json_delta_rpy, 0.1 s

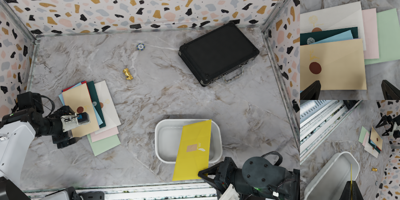R 67 -108 233, 19 71 -68, 52 52 68, 1. L 264 300 77, 20 -39 -90, -97 -23 -12, 86. Camera 51 38 828, 38 -2 -93, -5 -100 0

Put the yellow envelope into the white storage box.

{"right": {"position": {"x": 0.0, "y": 0.4, "z": -2.5}, "rotation": {"roll": 0.2, "pitch": 0.0, "yaw": 0.2}, "grip": 0.00}, "left": {"grip": 1.00}}
